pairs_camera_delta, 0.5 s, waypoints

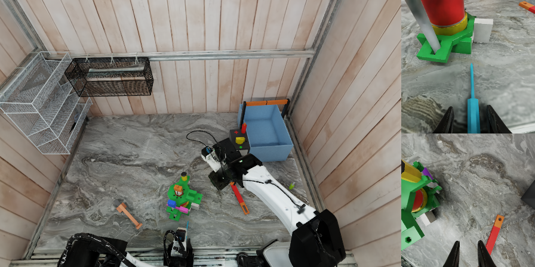R 62 167 828, -26 31 91, 76 -51 39, 23. L -65 404 817, 12 -31 94, 99 11 -9, 38. Camera 903, -3 -63 -78

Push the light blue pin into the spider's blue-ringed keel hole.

R: position x=+0 y=+0 z=+0 grip=+1 | L: position x=+3 y=+1 z=+1 rotation rx=-0.2 ry=+0.5 rz=-0.5 grip=-1
